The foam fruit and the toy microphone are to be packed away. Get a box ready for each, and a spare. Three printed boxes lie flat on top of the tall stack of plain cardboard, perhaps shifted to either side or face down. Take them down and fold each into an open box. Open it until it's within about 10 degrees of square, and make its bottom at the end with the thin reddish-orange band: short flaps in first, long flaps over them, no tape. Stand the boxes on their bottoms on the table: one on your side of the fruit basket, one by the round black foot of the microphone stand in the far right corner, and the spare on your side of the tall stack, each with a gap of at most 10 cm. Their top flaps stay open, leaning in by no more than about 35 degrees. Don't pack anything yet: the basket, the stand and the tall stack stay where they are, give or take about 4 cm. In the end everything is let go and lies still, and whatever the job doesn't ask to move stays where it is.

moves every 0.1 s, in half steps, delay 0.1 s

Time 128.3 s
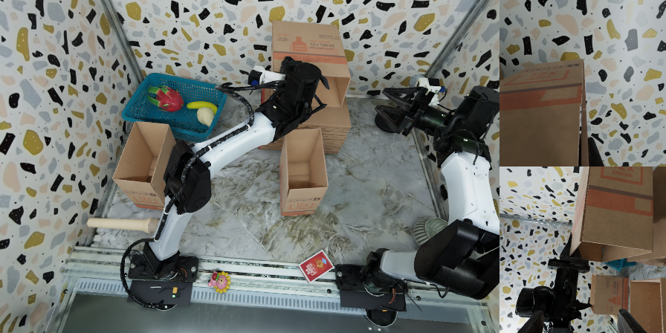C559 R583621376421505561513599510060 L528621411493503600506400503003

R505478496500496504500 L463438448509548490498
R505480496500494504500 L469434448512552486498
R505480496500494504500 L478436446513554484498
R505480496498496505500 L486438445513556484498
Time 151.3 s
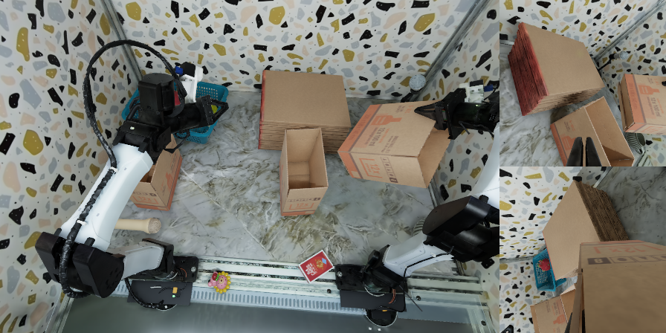C559 R610629373454558567552579467003 L487628373574533559563435458000

R529568512477492471499 L488472524538490530500
R521572515475486467499 L487472525542488532500
R513552510483488475499 L490468522537490526500
R512552512484484472499 L488468524540490529500
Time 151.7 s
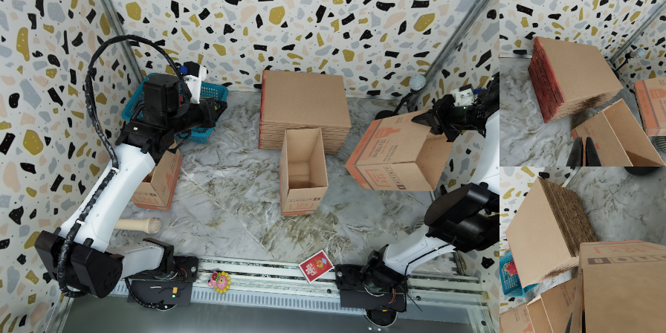C559 R615642376464574557565564459003 L486629376565537566574452453000

R512554514482480468499 L485466526544488532500
R507564523479472465499 L486466528548486536500
R507570527478470464499 L486468528550486538500
R506562526480466463499 L484472528551486539500
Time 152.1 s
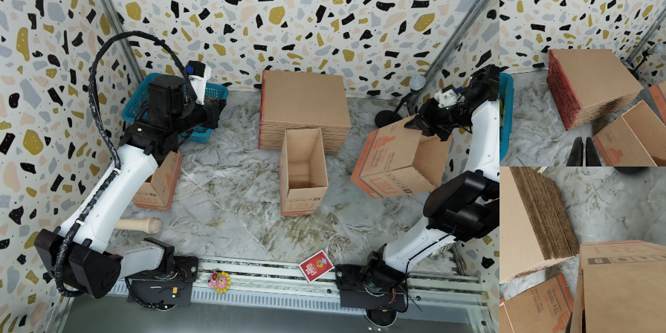C559 R615653379470584545578549461003 L485629378557537573582471450000

R507552523484464461499 L480470530551484539500
R509540527488464462499 L482464525542488528500
R506538526489462463499 L486458519532490515500
R508534525491464467499 L490456513526494506500
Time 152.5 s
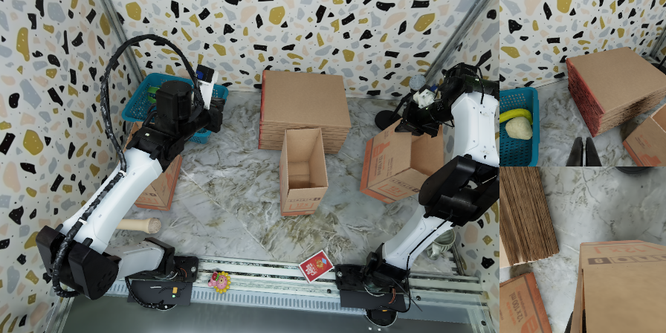C559 R615663384479592532592530474003 L483631381548535581587494451000

R508528525492464471499 L494460507520496502500
R510524524493468473499 L497464503517496499500
R510520524494468474499 L497466503515498500500
R510518524494470476499 L499470503513498499500
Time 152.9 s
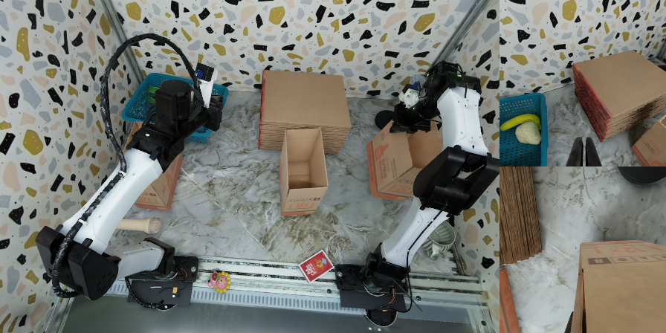C559 R614669388487596525598516490003 L482629382546532583588498452000

R510516524497470477499 L499480503508500499500
R511514521498472479499 L501488502
R511514521499472481499 L502494499
R510514518498480486499
